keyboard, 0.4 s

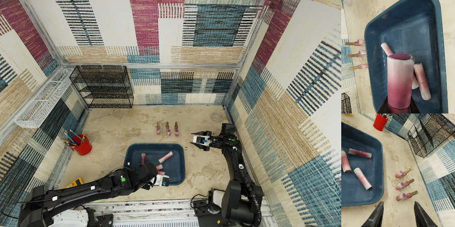R 134 691 430, -86 34 39, 15 -56 82, 44. L -80 766 275, 31 79 54, -13 59 -79, 24. Camera 911, 1 75 66, 100 -2 0

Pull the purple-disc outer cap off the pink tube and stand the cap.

R> a34 r10 s31 i3 q7 j2 x1 L> a14 r13 s8 i7 q3 l4 x24
